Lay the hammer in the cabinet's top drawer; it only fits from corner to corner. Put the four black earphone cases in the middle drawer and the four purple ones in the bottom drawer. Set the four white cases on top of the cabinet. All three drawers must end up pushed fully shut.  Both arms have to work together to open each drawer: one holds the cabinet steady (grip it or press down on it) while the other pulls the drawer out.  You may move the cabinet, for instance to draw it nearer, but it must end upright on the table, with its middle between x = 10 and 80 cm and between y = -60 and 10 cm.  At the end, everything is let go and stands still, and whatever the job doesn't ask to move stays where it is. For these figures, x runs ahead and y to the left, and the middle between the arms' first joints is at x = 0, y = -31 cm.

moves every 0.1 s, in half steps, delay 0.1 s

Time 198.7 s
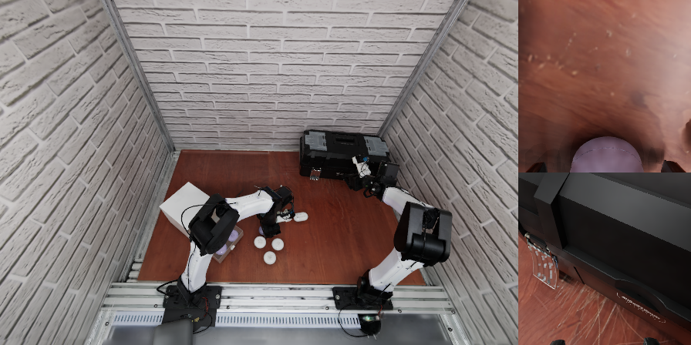C551 R606684399461551577590503544043 L515715345501600498533498406066

L495504497
L495502497
L497500498
hold
hold
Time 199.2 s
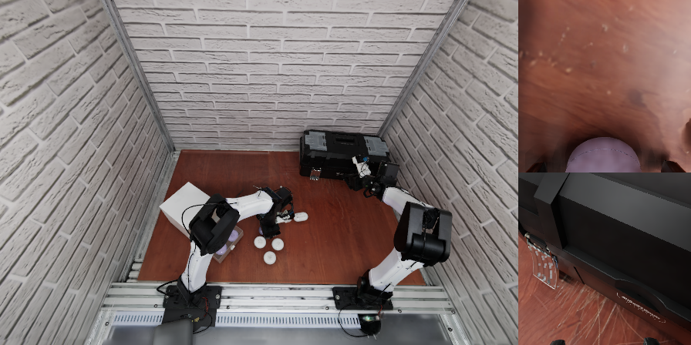C551 R606684399461551577590503544043 L515716344501600497533497406066

L497500501500500500460
L497500501500500500460
L497500501500500500460
L498500499500500500460
L498500499500500500460
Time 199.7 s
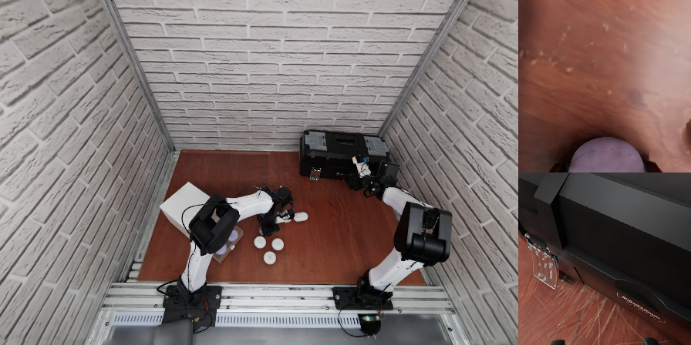C551 R606684399461551577590503544043 L515716344501600497533497406043

L498500499500500500460
R469506500497500501500 L496470500
R441510501496496500500 L493440500500504500490
R433512499493496500500 L492426502
R419514495493494500500 L483412508504512498490
